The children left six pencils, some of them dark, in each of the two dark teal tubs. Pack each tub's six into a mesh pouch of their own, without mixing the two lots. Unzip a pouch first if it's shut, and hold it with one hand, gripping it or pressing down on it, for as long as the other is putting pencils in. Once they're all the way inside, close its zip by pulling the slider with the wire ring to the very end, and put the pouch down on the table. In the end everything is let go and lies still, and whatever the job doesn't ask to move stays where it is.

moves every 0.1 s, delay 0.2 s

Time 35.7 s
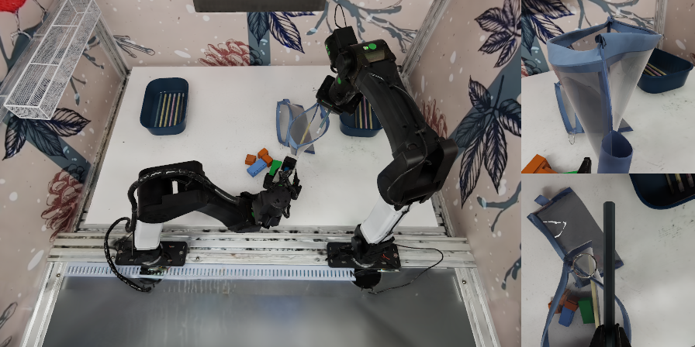C562 R540663385494595529586520453006 L518689359536510593592510463015

R469490470498499500494
R486489485
R498491494502502499494
R506491500502504499494
R508490501503503499494
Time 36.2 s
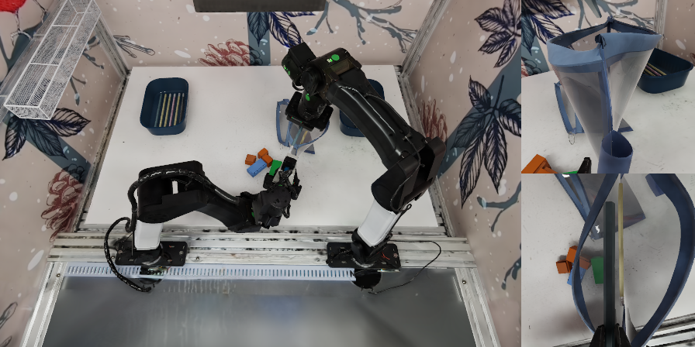C562 R522663372491597521589517457006 L518689359536510593592510463015

R508489502503502499494
R507489502503502499494
R506490502503502500494
R505494500
R504497499
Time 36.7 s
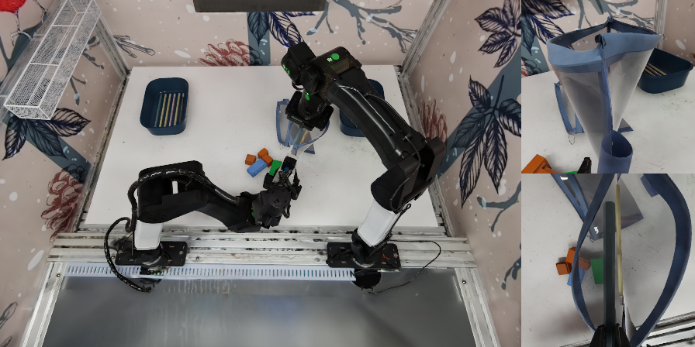C562 R522662372492597522588517456006 L518689359536510593592510463015

R503497499
R502497499
R502497499
R502497499
R501498499
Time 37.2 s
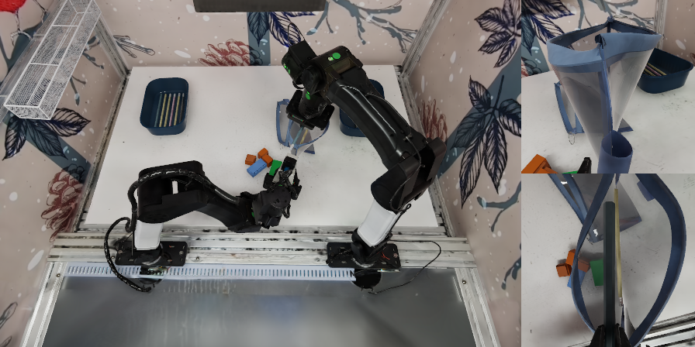C562 R523662373493597523588517455006 L518689359536510593592510463015

hold
hold
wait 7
R500514504493497502494
R500527508487495505494
R503534517485495505494
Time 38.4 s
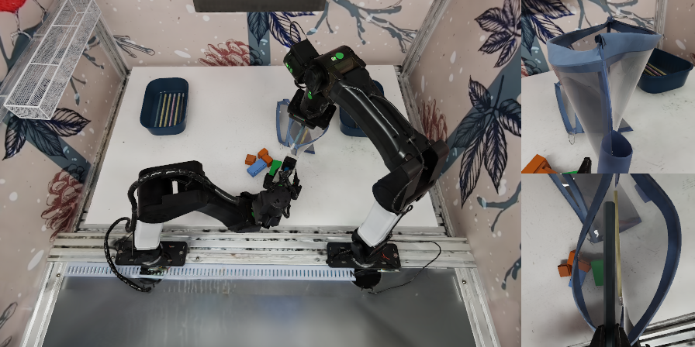C562 R523661372492597524588518455006 L518689359536510593592510463015

R502537525485495504494
R499531531492495502494
R498522536499496501494
R497514532506496499494
R499512528510497496494
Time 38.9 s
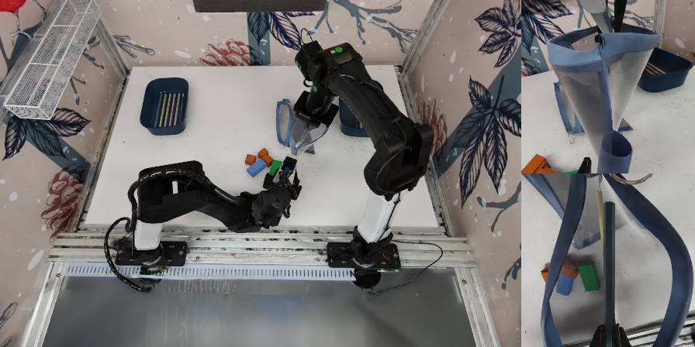C562 R528672379490599508587513452006 L518689359536511593592511463015

R498514518512497493494
R499518510513497490494
R499516504514498489494 L499498501
R498509503516499490494 L499498501
R498508499513499492494 L499498501
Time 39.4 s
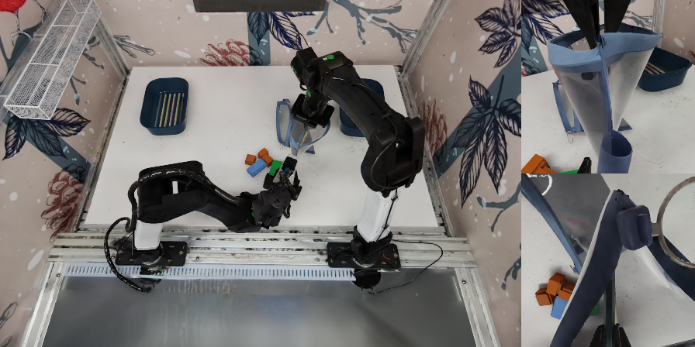C562 R528681384496599514589510456006 L518689359536511592592511462015

R498511494509498492494
R498507496506499495494
R499503499504500497494
R500498502504500498494
R501496502503500498494
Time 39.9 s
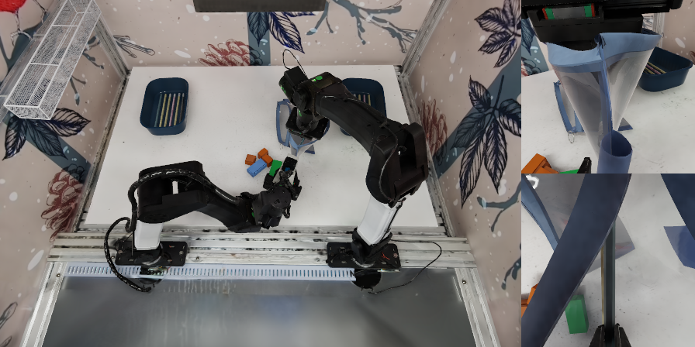C562 R527686381505597523591505459006 L518689359536511593592511463015

R501496502503500498494
R501496502503500498494
R501497502
R501497501
R501498501
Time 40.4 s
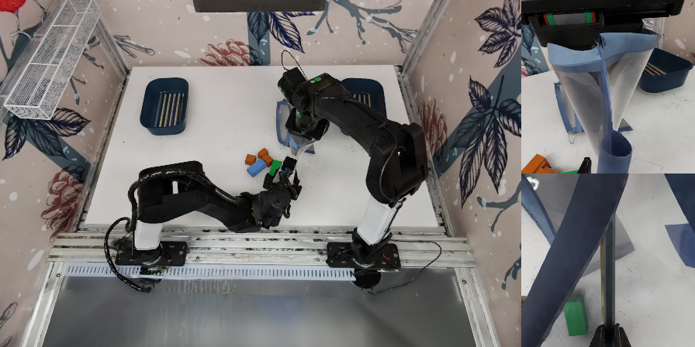C562 R527686381506597525591505459006 L518689359536510593592511463015

hold
hold
hold
R500500500500500500514
R500500500500500500510
R500500500500500500507
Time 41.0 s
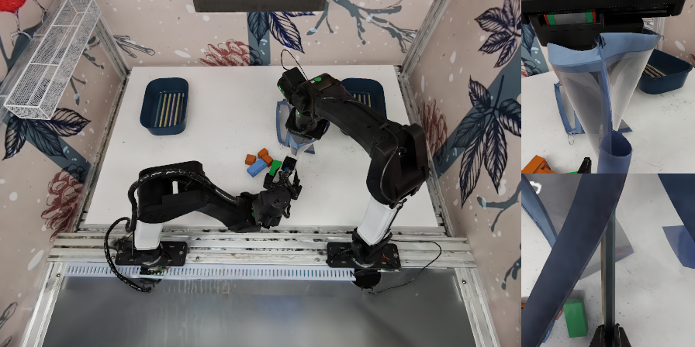C562 R527685381507596526591504459007 L518688359536510593592510463015

hold
R498501499
R498501499
R498501499
R501483490494499504500
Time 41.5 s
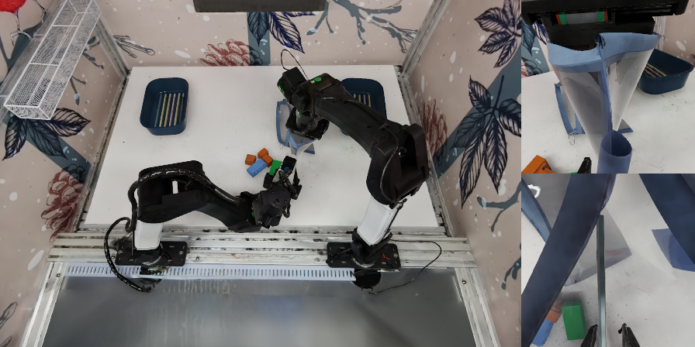C562 R528685382508596527591504459016 L518688359536510593593510464015

R505464482488500506500
R504440501496498511500
R503426524507496513500
R525446539512495509500
R544468545514495504500
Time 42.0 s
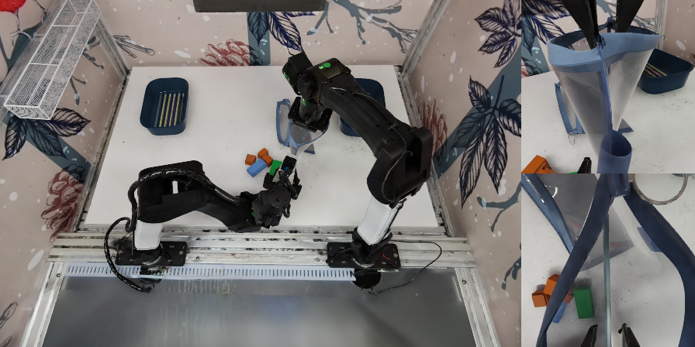C562 R528672382500596526590511459016 L518688359536510593593510464015

R560490551514494498500
R562493558518492497500
R556503562518489495500
R551513565517486494500
R543530565512483491500
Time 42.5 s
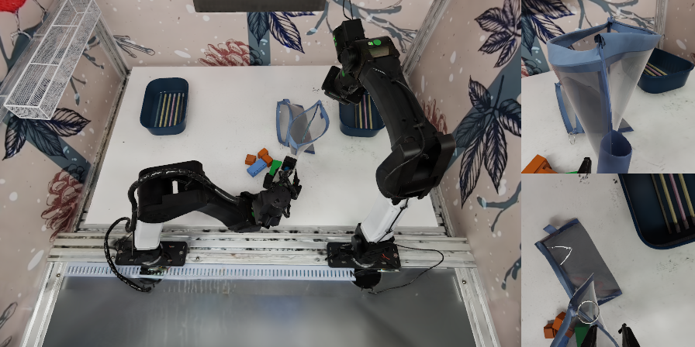C562 R550662399498591542589520460016 L518689359535510593592511463015

R538547567508482490500
R532563566503481489500
R530568562502480489500
R529564560503483491500
R529558558504485492500
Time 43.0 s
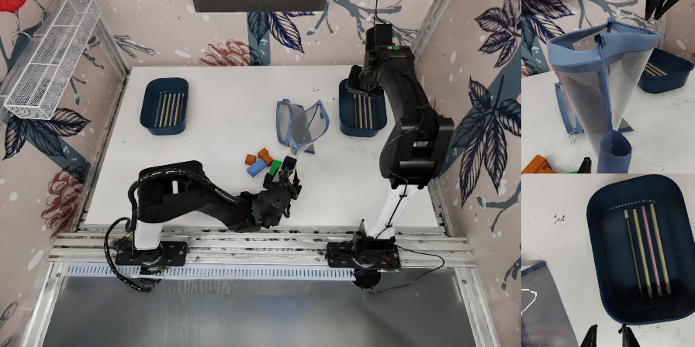C562 R571677418503588547596511473016 L518689359535510593592511463015

R521549544503489495500
R513539532503492497500
R505519522504494499500
R501507517505496500500
R501506514504497501500
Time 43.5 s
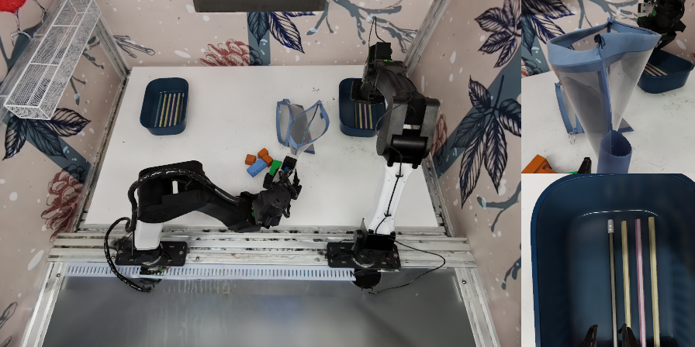C562 R580700429504590543599503485016 L518689359535510593592511463015

R500507511503497501500
R500508510502498501500
R500508509
R501508507
R501506505
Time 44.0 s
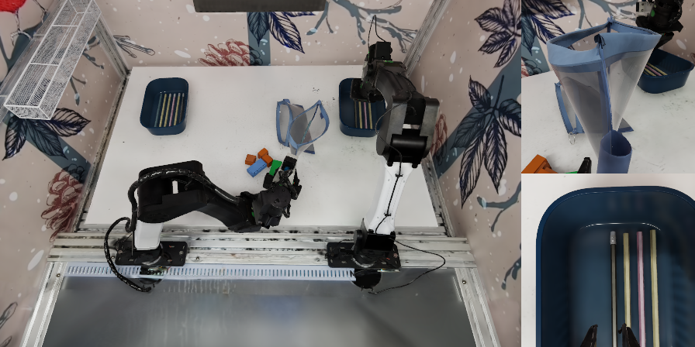C562 R580700432504588546599503487016 L518689359535510593592511463015

R501500504
R501496503
R500495503
R500496502
R500497501
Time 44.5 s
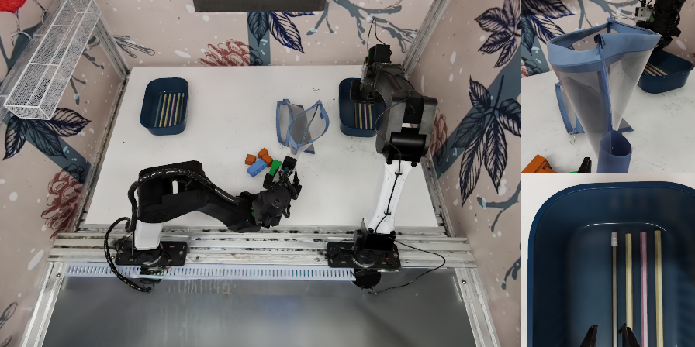C562 R581703433503589546599503488016 L518689359535510593592511463015

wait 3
R501518499496500500500
R502537499492500501500
R502549499490500501500
R501555497489500501500
R501542496491500501500
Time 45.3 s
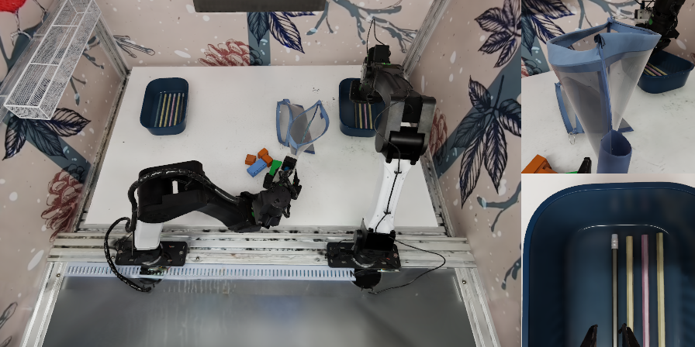C562 R581707434502590544599503488016 L518689359535510593592511463015

R500526499495500500500
R500510501
R500504501
R500503500
R500504499
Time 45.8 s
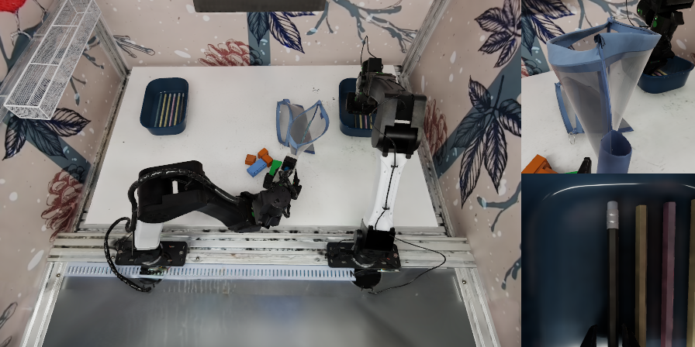C562 R581720433501593536599503487016 L518689359535510593592511463015

R500504498
R500505498
R500505498
R500504498
R500502499
R500502499
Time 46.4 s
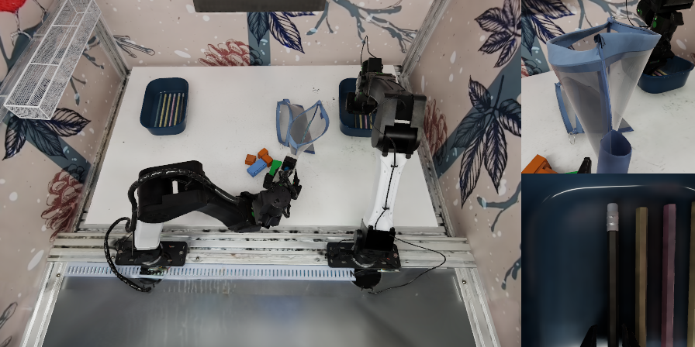C562 R581721433501593536599503487016 L518689359535510593592511463015

R500502499
R500502498
R500501498
R500501498
R500502498
R500502498
R500501498
hold
R500501498499500500484
R500501498499500500484
R499501499499500501494
R499501499499500501494
R499501499499500501494
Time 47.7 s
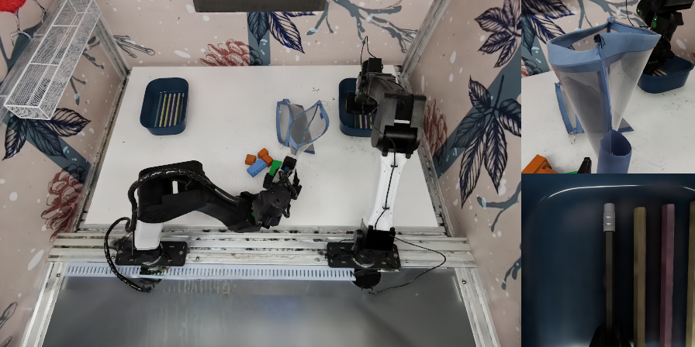C562 R581721433502593536599503487006 L518689359535510593592511463015

R498483488494501501494
R497466477489501502494
R497439487494504502494
R498417501503508503494
R491410490507513504494
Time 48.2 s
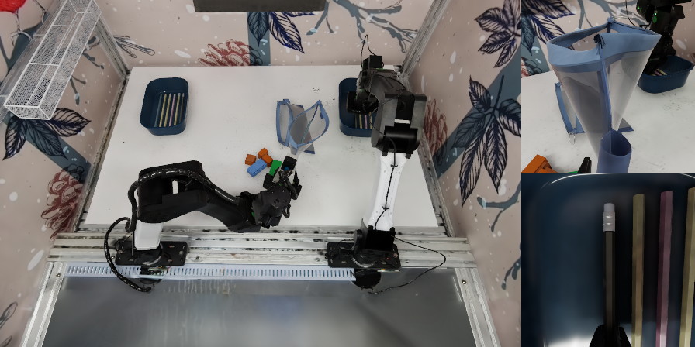C562 R581717430501596530599503487006 L518689359535510593592511463015

R485412470506516506494
R478416451504518507494
R473417447505520508494
R470424446505520507494
R469431445504520507494
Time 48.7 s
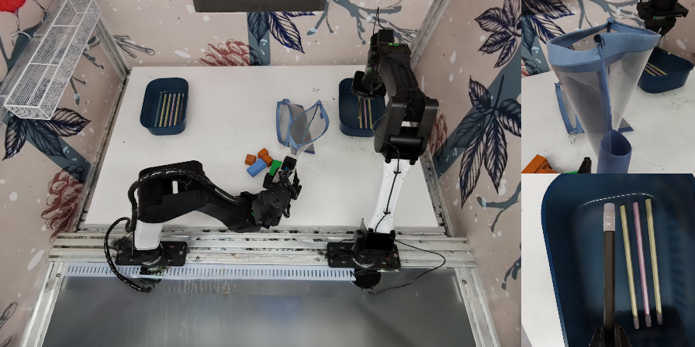C562 R577690424501594533596509473006 L518689359535510593592511463015

R464443442502518507494
R460452440500516506494
R454465438497513506494
R451473438496511505494
R449484438493509505494
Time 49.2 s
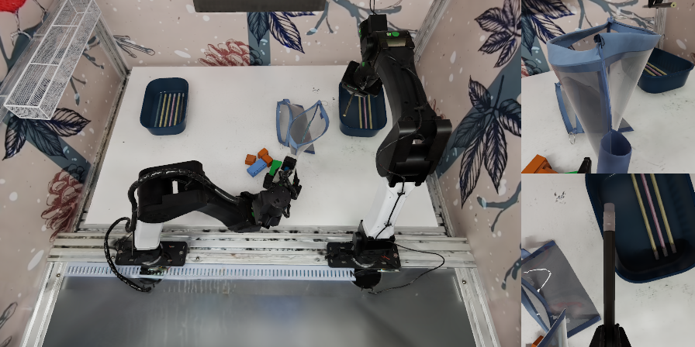C562 R561667406499593536589517458006 L518689359535510593592511463015

R449490438492508504494
R450492441493507504494
R451493442493505503494
R459492451496503503494
R466491459498501502494
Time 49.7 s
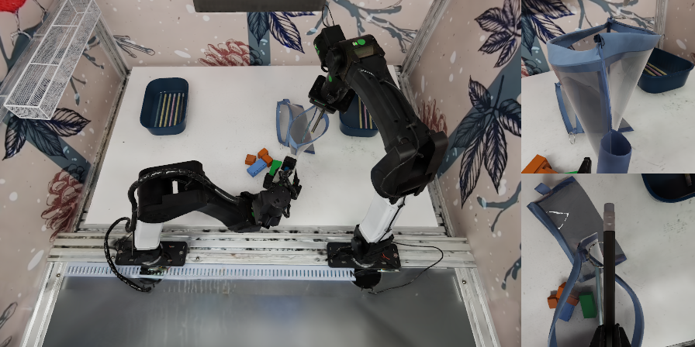C562 R535663385495597525588516455006 L518689359535510593592511463015

R484491474500503501494
R497491485502504501494
R505490493503505501494
R507490496503504501494
R506490496503503501494
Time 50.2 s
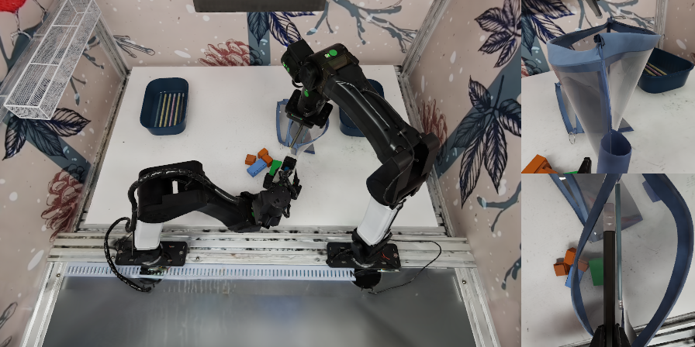C562 R522663374493598519589515456006 L518689359535510593592511463015

R506490496504503501494
R506491496503502501494
R504494498
hold
R500503501
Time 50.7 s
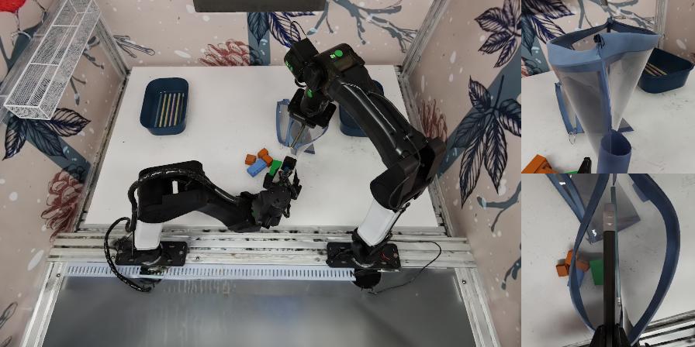C562 R524661373492597522587517454006 L518689359535510593592511463015

R500503501
R499503501
R499503501
R499503501
R499502501
R499502501
R499502501
R499502501
R498515505494497502494
R497527509489494505494
R500533518487494505494
R502531524488495505494
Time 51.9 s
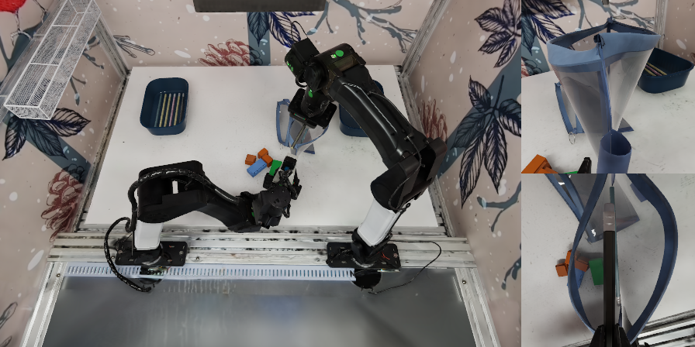C562 R524662373492598520587516454006 L518689359535510593592511463015

R501523530494495504494
R500514534500496503494
R498506531508496501494
R498505525512497498494
R498506514514497495494
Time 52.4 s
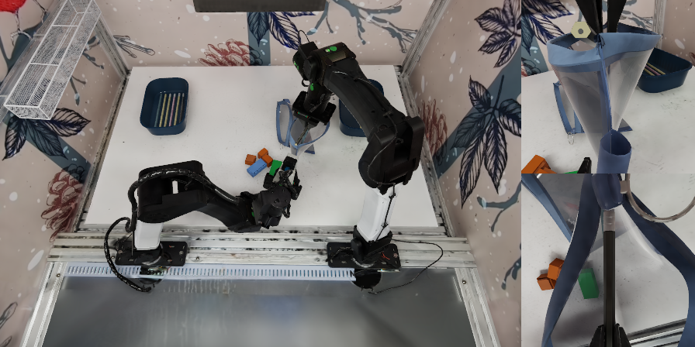C562 R528676382492599506588510453006 L518689359536511593592511463015

R499509505514497492494
R499507503516497491494 L500496500
R499505502516499492494 L501493501501499496490
R498507497513499493494 L501494501501499497490
R498506492511498494494 L500496501
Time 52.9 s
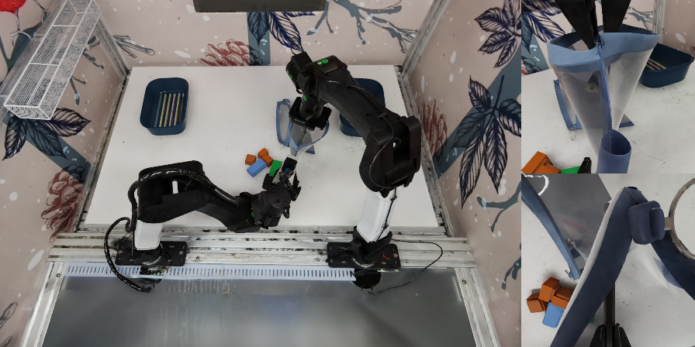C562 R528683384500599515590506458006 L517690359536512592592513462015

R499499494509499497494 L500497501
R499492499507500499494 L500498501
R501489501505501500494 L500498502
R501489501505500500494 L500498501
R500489501504500501494
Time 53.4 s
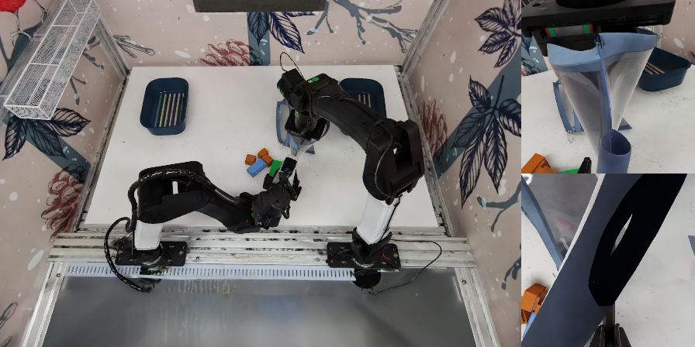C562 R527688382507597522592502460006 L518689359537511592592511462015

R500490501504500501494
R500491500503500501494
R500493499
R500496499 L499502500
L500503500
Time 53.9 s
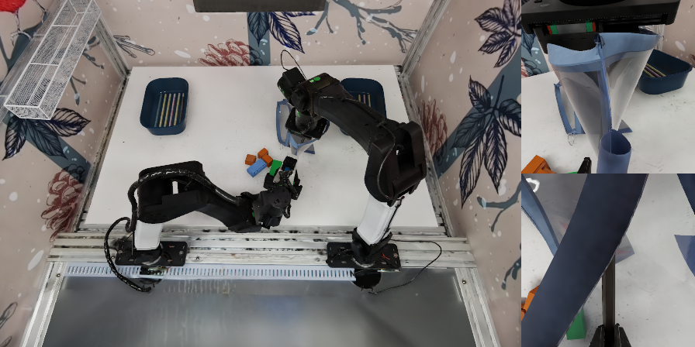C562 R527686382507597525592504460006 L518688359536510593593510464015

L500503500
L500503500
L500503500
R502501498500500500514 L500503500
R505501497500500500505 L500503500
R504501497500500500507 L500503500
R503500500 L500502499
